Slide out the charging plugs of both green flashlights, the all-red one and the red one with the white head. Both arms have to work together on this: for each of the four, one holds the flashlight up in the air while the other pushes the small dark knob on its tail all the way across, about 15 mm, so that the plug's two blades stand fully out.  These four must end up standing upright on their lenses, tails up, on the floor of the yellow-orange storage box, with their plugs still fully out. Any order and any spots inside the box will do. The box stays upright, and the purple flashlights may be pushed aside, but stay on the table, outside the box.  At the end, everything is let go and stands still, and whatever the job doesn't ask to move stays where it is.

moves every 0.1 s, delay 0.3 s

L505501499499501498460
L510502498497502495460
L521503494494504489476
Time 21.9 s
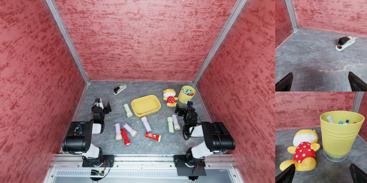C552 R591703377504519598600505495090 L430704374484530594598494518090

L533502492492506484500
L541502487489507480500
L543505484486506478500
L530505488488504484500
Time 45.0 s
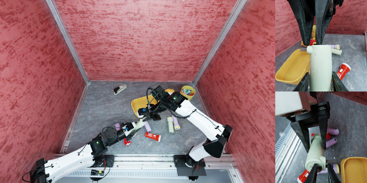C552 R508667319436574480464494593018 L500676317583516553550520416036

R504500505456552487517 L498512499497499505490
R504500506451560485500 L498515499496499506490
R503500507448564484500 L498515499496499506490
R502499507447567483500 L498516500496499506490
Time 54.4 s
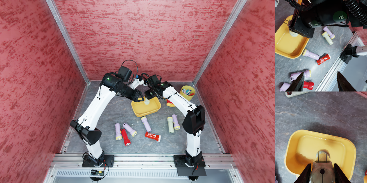C552 R518690384468586539584506554035 L502647348562577511564458436052

L500500498
L500500499
hold
hold
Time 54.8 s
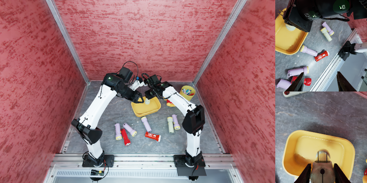C552 R519691385469586540584505553035 L502649346561579506564455438052

hold
R500501502 L498498501501499500495
R501504504 L495495501502499499495
R501511508 L490490500502497499500
R501517512 L484484499503496498500
R501524511 L479479496505495498500
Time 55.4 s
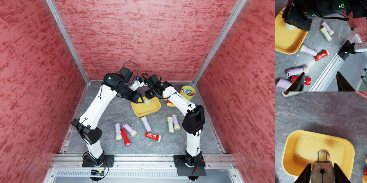C552 R519691385470586540585505553035 L502649346561579506564455438049

R500528508 L474473495506494497500
R499526504 L473471493507493497500
R497521502 L473472493506493497500
R496515502 L475481498505493498500
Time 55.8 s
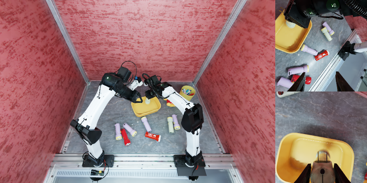C552 R520696389471587541586505551035 L500647346561579508565455439047

R496512502 L477488504503493499500
R496508502 L480497511501493500500
R497507501 L482503516500493500500
R497505500 L484506519499493501500
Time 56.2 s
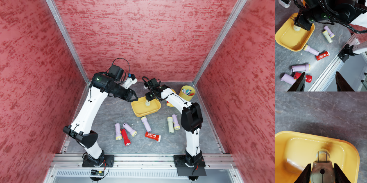C552 R521704389471587540586505551035 L493640345563576516568456441047

R498504499 L485509521499493501500
R498504498500498500514 L488510520499494501476
R498504497500498500513 L490509517500495501476
R499504497500498500512 L493506512500497500487
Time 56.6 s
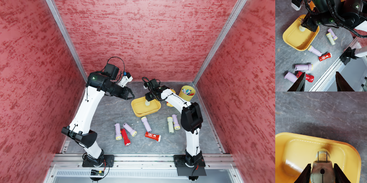C552 R520705390471586541586505551035 L488641348561577519572456446047

R499503497 L495505509
R500496495 L496504508
R502490493 L497503507
R505478487 L497503507
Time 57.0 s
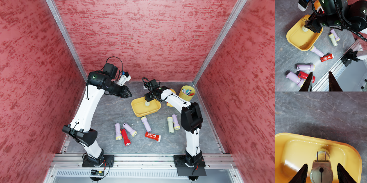C552 R520706390470586542585504552047 L486642351560577520574456449023

R508467481 L497503507
R502464473498503500500 L497503506
R494466466497506501500 L498502504
R485483462495510500500 L499501502
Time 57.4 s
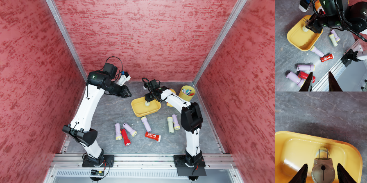C552 R521706389471587541585504552047 L486643352560577521574456450023

R476496460493512500500
R475505461493514499500
R479508462494516498500
R482511463495516498500
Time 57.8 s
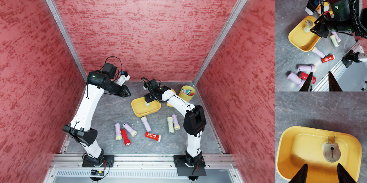C552 R517699381471587540587506549047 L485643353560577521575456450023

R483512463495516497500
R491508474496514498500
R490506475498511498500
R488508473498508497500
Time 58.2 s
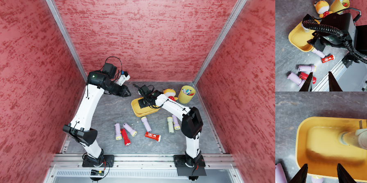C552 R507702370475590537591508541047 L485643353560577521575456450023

R484510467498507496500
R488508473498505496500
R488510470498504496500
R489511470499504496500
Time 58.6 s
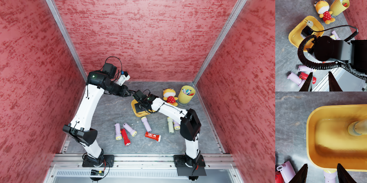C552 R501703362478590537593509535047 L485643353560577521575456450023

R487511466499503495500
R491509472499503496500
R490509470499503496500
R492509469500503496500
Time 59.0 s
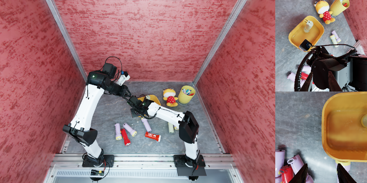C552 R494705352478590536593509535047 L485643353560577521575456450023

R491511464500503495500
R495511471500503495500
R494510469500502495500
R496510469501503495500
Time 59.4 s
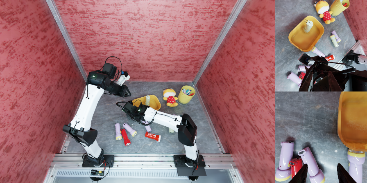C552 R487706342477591536592509537047 L485643353560577521575456450023

R495511464501503495500
R499510472501503495500
R499510469501502495500
R501510471502503495500
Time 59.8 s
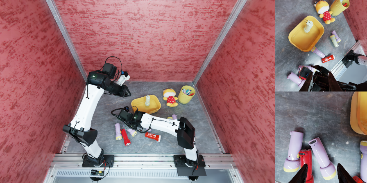C552 R482707331477591535592508539047 L485643353560577521575456450023

R502510471502503495500
R502510473502502495500
R505508483502503495500
R507510489502503495500
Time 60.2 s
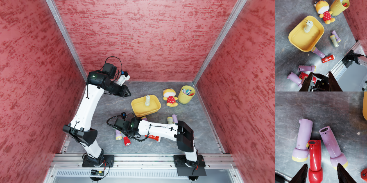C552 R478709321476590535591508541047 L485643353560577521575456450023

R507512492503503495500
R506513491503503495500
R504512492503503496500
R503510492503502497500
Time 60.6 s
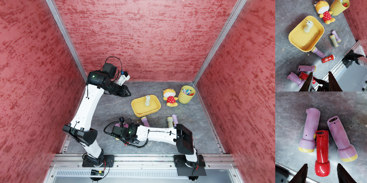C552 R476710314476591535590508542047 L485643353560577521575456450023

R504508495503502497500
R504509499502503497500
R504510502502503497500
R504511503502503497500
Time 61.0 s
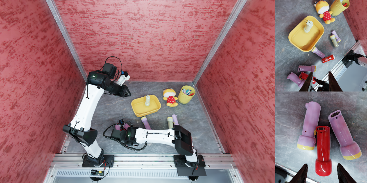C552 R476713311477591536590506542047 L485643353560577521575456450023

R505508503502502497500
R506506502502502497500
R506504502502502497500
R506504501502502497500
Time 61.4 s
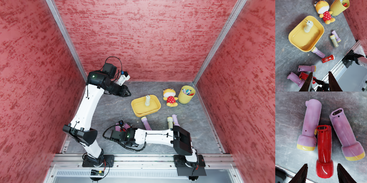C552 R476715311477591536591506542047 L485643353560577521575456450023

R506504502502502497500
R506504501502502497500
R506504502502502497500
R506503501502502497500
R505502500
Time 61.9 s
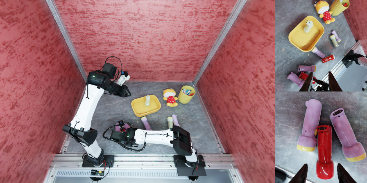C552 R476715311477591536591506542047 L485643353560577521575456450023

R504501499
R502500498
hold
hold
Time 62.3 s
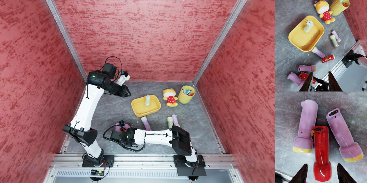C552 R477716312480590538592503540047 L485643353560577521575456450023

hold
hold
hold
R499503501500499501500 L501500500500500500524
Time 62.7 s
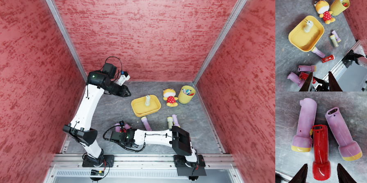C552 R477716312481590538592502540047 L485643353560577521575456450023

R498507503 L500500500500500500524
R497514506500498501500 L500500500500500500513
R494519509500497502500
R492522510500496502500
R491523511499497502500
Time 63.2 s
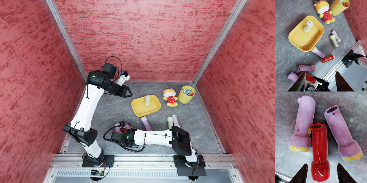C552 R478718312482591538592502540047 L485643353560577521575456450047

R489520513499498503500
R489518512499498503500
R490516510499498503500
R491515508499498503500
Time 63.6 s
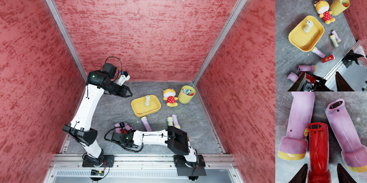C552 R478725313482591538591500542047 L485643353560577521575456450047

R492511507498498503500
R493508505498498503500
R492504503498498503492
R491503501498498502492
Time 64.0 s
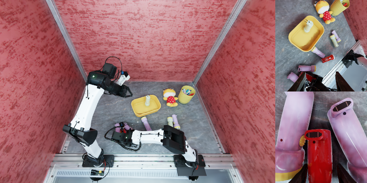C552 R476730316482590539591501542047 L485643353560577521575456450047

R493503500498498502500
R494502500
R494502500498498501461
R494502500498498501461
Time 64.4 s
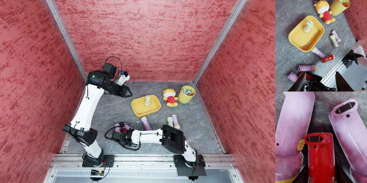C552 R476731317481590539591502542040 L485643353560577521575456450047

R494502500498498501462
R495502500498498501462
R496502500498499501462
R497502500
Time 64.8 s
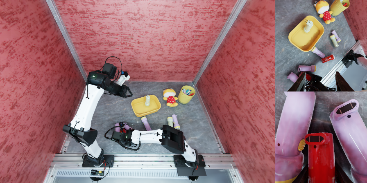C552 R475731317480590539591502542039 L485643353560577521575456450047

R498502500
R498495500
R499488500
R499474500
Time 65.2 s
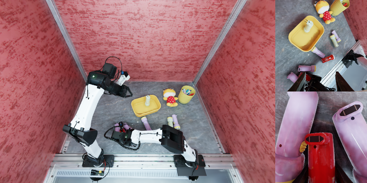C552 R474731317479590538590502543039 L485643353560577521575456450047

R500459501
R500457502502500501490
R502453511503497506490
R506451519504495510490
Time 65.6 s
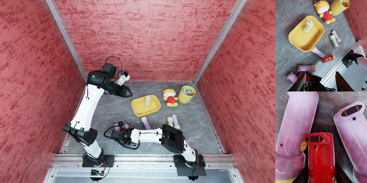C552 R474730316480591536590503543039 L485643353560577521575456450047

R508449532507492517490
R508449541510489522490
R501459531510491519490
R497460530513489521490
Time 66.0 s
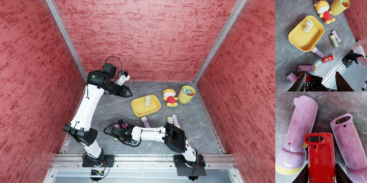C552 R475724319478591534589504546039 L485643353560577521575456450047

R497458530516487523490
R507454530519485524490
R511446536523486525490
R512444536526487525490
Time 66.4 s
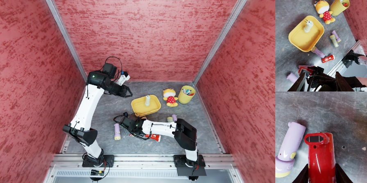C552 R480719329464586536584513553039 L485643353560577521575456450047

R509442532529487525490
R505442530531487523490
R504441531533488522490
R503441532535489520490
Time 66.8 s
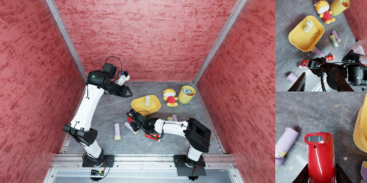C552 R489715338447574541575517564039 L485643353560577521575456450047

R505441531536490519490
R508439528538491517490
R511437525539492516490
R514434521539493515490
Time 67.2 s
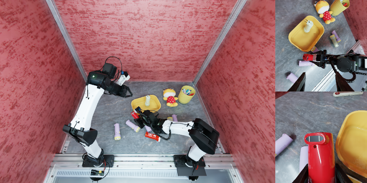C552 R495711347435558550566509574039 L485643353560577521575456450047

R516432518540494514490
R519431513540495513490 L502502501
R521430509541496511490 L504503501
R522432504540497510490 L516512504497504501500
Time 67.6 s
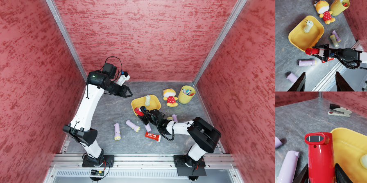C552 R502707355429540558560493579039 L485643353560577521575456450047

R523432501539498509490 L527518507496507502500
R515438498532498509490 L525516508497507502500
R510444496526498509490 L528518507497508502500
R505449495521499508490 L528517505498508502500
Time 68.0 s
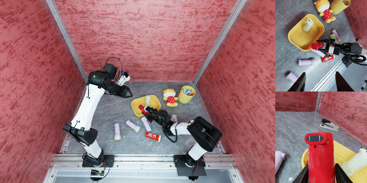C552 R510700359426521564558472577039 L487645353559578518574455450047

R507455494518499508490 L533516503498510501500
R507460495515500507490 L528515503499509501500
R506463496513500507490 L523514503500506501500
R504465496511500507490 L519510502501505500500
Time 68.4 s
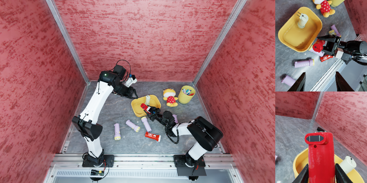C552 R513694360424510565557460572039 L495653355558581508571454448047

R503466496510500508490 L518509501502504500500
R504468496509501508490 L517511502501504500500
R504469496508501507490 L515513503500503501500
R503472497507501506490 L513512504
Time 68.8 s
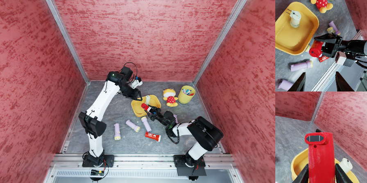C552 R513692360424507565556457571039 L501657355557582502569453444047

R502480498505501505490 L511510504
R501492499502500503490 L510509503500501500476
L509509503500501500476
R500504500 L510511502500501501487
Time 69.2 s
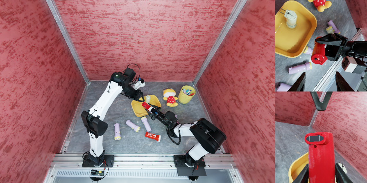C552 R514685359424498565558455568039 L505660355557582500567453443047

R500505501 L509510502
R500505501 L508507502
R500505500 L506505503
R500505501 L505504503
